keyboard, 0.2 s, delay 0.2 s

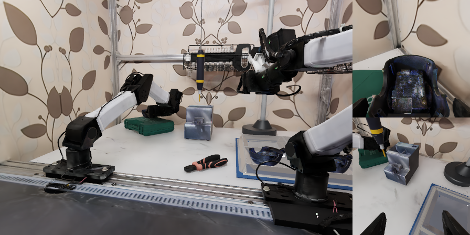R 247 41 735, -21 35 91, 98 3 22, 67. L -128 197 1221, -64 25 72, 75 2 66, 96. Camera 287, 0 18 98, 100 0 0

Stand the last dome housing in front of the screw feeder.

R> r5 w3 i1 q3 j1 x1
